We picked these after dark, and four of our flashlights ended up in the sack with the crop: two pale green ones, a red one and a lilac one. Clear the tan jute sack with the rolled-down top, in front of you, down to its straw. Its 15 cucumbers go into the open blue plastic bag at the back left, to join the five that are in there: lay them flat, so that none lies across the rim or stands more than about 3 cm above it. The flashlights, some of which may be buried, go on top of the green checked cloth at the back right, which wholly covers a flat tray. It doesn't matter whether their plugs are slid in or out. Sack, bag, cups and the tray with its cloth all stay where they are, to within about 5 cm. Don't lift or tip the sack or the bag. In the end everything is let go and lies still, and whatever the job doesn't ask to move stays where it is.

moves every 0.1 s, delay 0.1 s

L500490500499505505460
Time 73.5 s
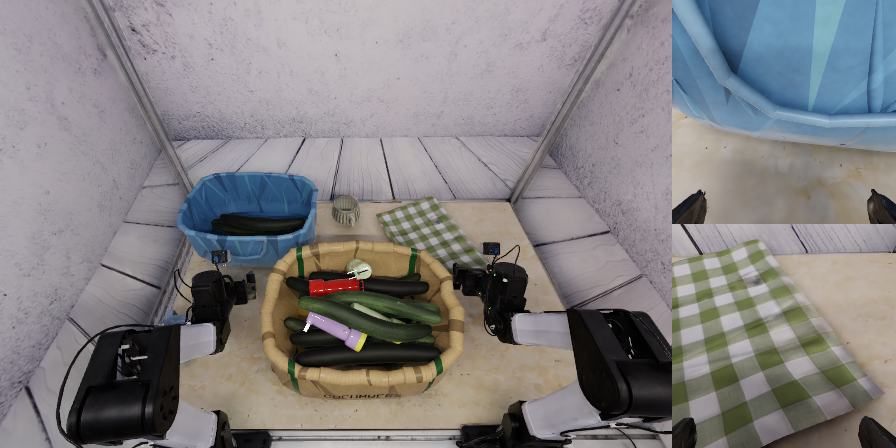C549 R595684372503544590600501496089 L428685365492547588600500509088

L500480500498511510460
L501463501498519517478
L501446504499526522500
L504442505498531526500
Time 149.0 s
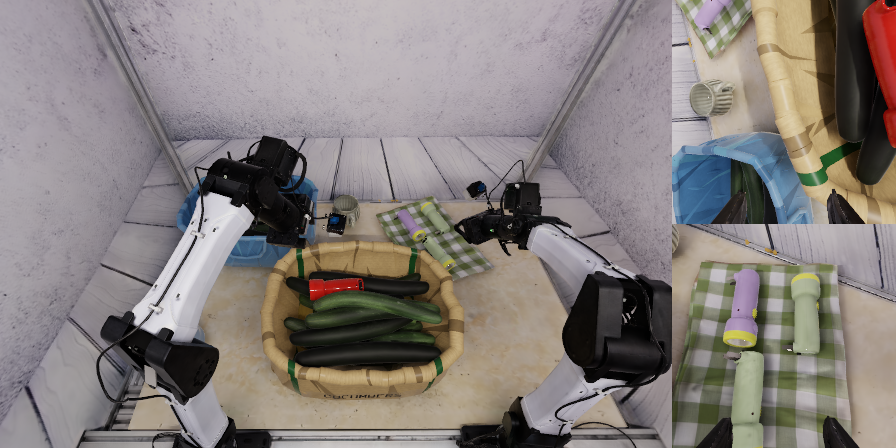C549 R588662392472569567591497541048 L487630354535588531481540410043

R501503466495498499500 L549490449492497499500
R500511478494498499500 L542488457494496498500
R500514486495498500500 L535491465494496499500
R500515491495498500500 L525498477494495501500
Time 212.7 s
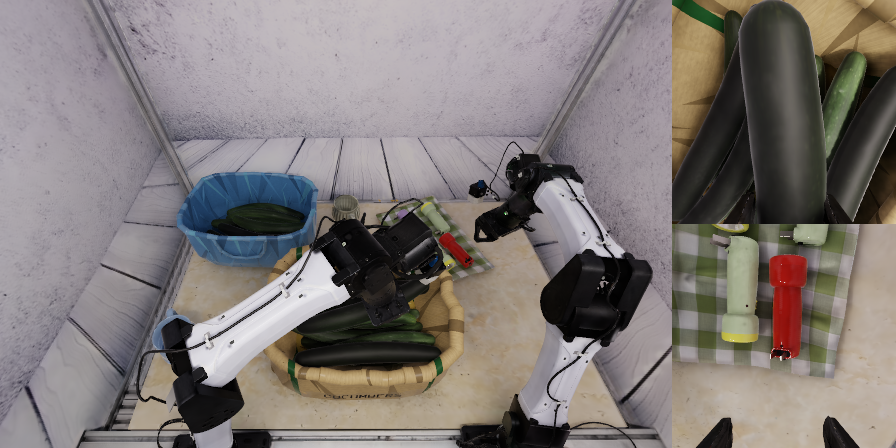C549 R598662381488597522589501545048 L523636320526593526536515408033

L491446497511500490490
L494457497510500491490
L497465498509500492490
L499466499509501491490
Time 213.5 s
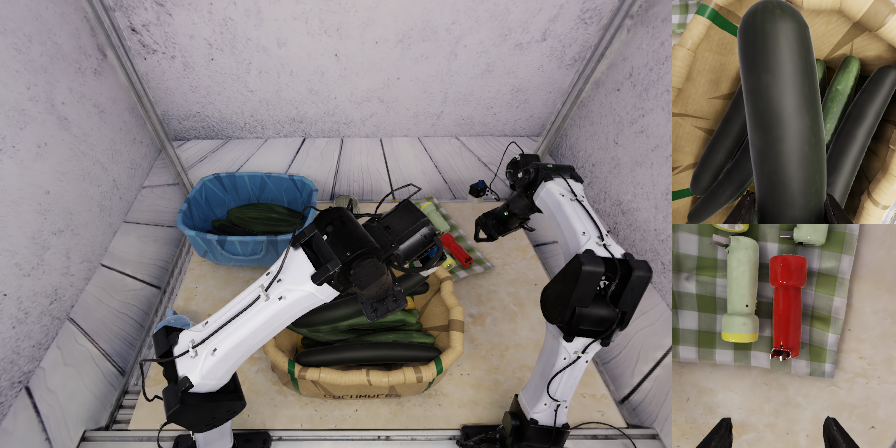C549 R598662381488597522589501545048 L521627319528591530537519409033

L498474501506500492490
L497483500504500495490
L499493500502500498490
L502501501
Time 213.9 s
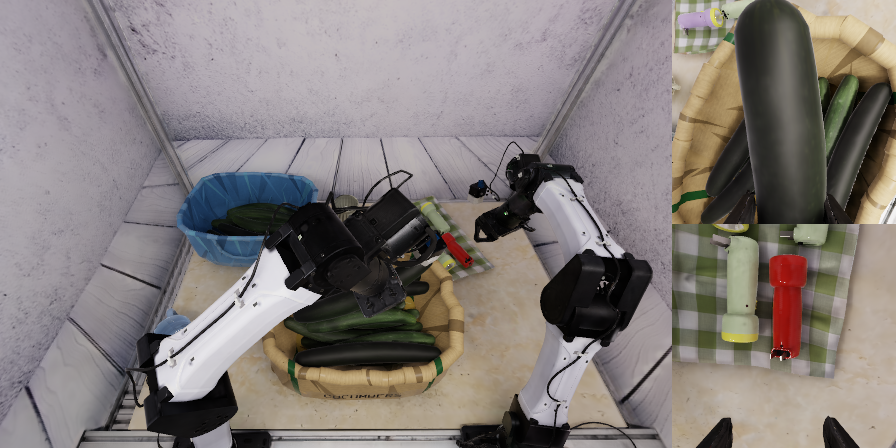C549 R598662381488597522589501545048 L520619319535587536539521410033

L504504501
L504505501
L504505501
L504505501
L504504501
L503505501
L503505501
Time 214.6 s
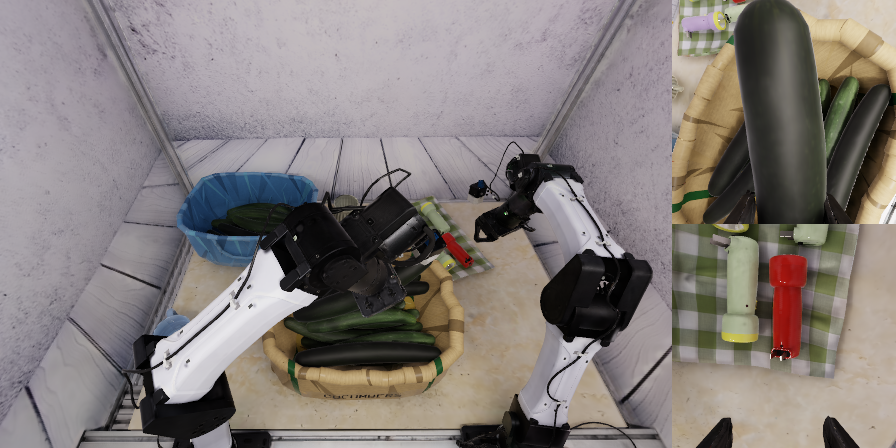C549 R598662381488597522589501545048 L520619319536586536539522411033

L503505501
L502505501
L502503501
L500502500
hold
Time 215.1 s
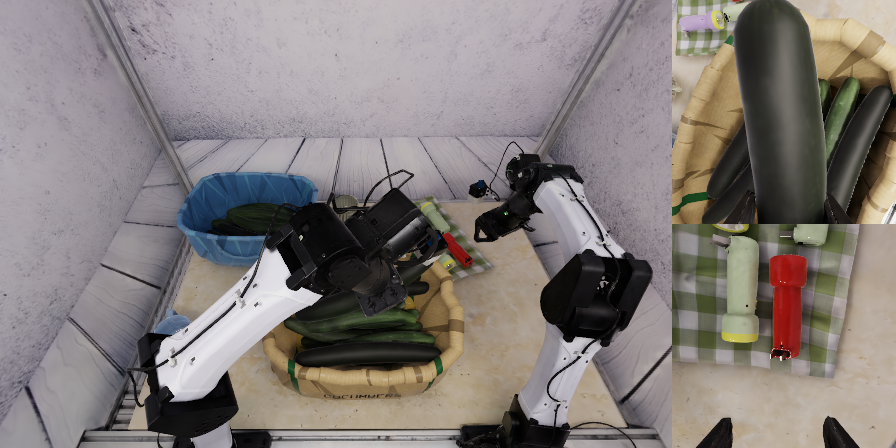C549 R598662381488597522589501545048 L521620319535587536539522410033

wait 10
L499498499
L493498507502501501490
L487498516503501502490
L476498531506501504490
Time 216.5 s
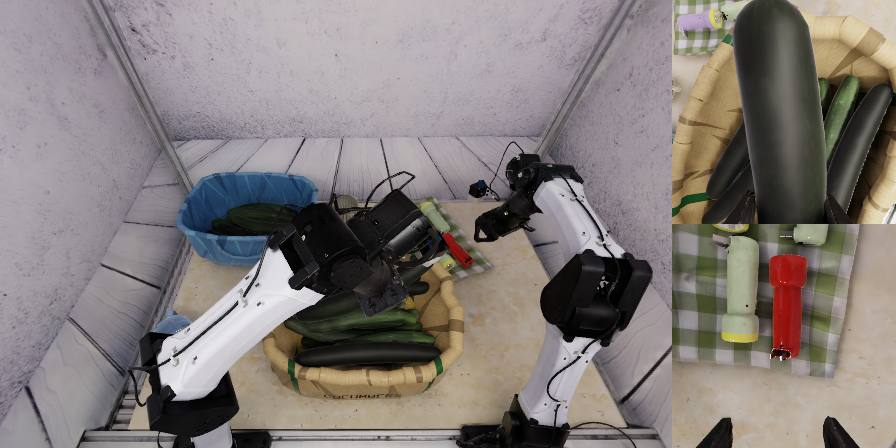C549 R598662381488597522589501545048 L521621320534587535538522410033

L466496544509501505490
L457494555513502507490
L453491560515504508490
L452490562517505508490
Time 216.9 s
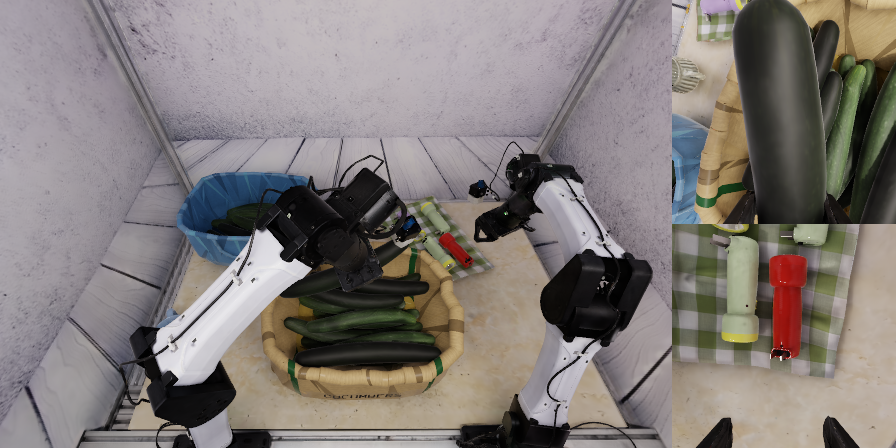C549 R598662381488597522589501545048 L510623334527587540537529412033

L452491564518506509490
L454494564518507509490
L455495565518508509490
L457498566517508509490
